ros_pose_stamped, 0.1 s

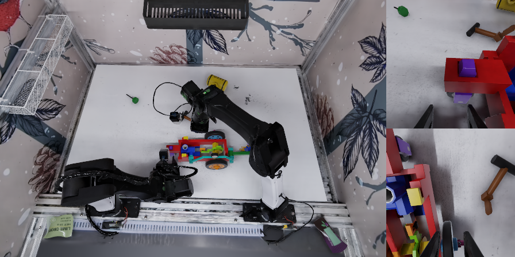R 306 -16 115, 7 14 -99, 100 -6 6, 28. L 194 102 40, 89 6 -46, 8 -100 2, 37. Camera -100 -22 908, 45 3 -89, 4 -100 -1
right_pose: {position: {x: 0.3065, y: -0.0162, z: 0.1153}, orientation: {x: -0.725, y: -0.685, z: -0.072, w: 0.028}}
right_gripper: {position: 0.0282}
left_pose: {position: {x: 0.1936, y: 0.1016, z: 0.0397}, orientation: {x: -0.853, y: -0.039, z: -0.521, w: 0.011}}
left_gripper: {position: 0.0372}

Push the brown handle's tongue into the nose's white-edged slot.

right_pose: {position: {x: 0.3357, y: -0.0236, z: 0.1057}, orientation: {x: -0.798, y: -0.597, z: -0.068, w: 0.038}}
right_gripper: {position: 0.0278}
left_pose: {position: {x: 0.1874, y: 0.0999, z: 0.0454}, orientation: {x: -0.852, y: -0.039, z: -0.522, w: 0.007}}
left_gripper: {position: 0.0378}
